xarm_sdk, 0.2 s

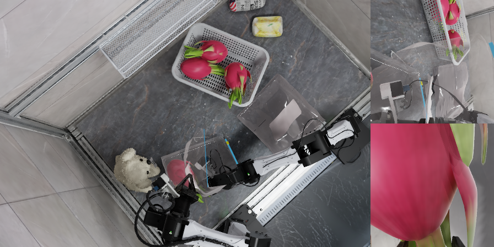R 209 318 30, 30 82 -49, -4 -50 -86, 39. L 271 314 239, 45 -73 -51, -5 -59 80, 2. Camera 305 304 1351, 11 -9 -99, -65 -76 0
right.set_servo_cartesian([208.9, 318.4, 29.9, -119.5, -6.9, -16.3])
right.set_gripper_position(356)
left.set_servo_cartesian([270.7, 313.9, 238.9, 122.3, -17.8, 20.7])
left.set_gripper_position(19)

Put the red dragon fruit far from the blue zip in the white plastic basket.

right.set_servo_cartesian([209.9, 321.6, 30.7, -118.3, -7.1, -16.6])
right.set_gripper_position(360)
left.set_servo_cartesian([270.7, 313.9, 238.9, 122.3, -17.7, 20.7])
left.set_gripper_position(0)
